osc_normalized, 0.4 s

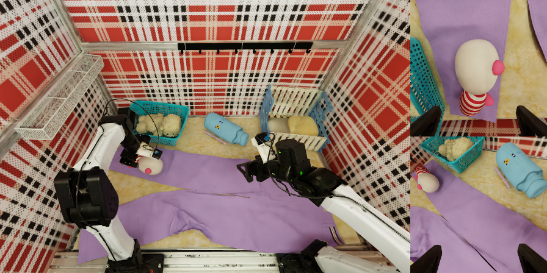R 292 -110 231, 60 51 -61, 51 -84 -20, 89. L 377 330 151, 15 -4 -99, -95 28 -16, 89. Camera -50 55 797, 64 0 -77, -1 -100 0

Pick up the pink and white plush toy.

[0.000, 0.000, 0.000, 0.000, 0.000, 0.000, -1.00, 0.040, -0.043, -0.256, -0.001, 0.004, 0.000, -1.00]
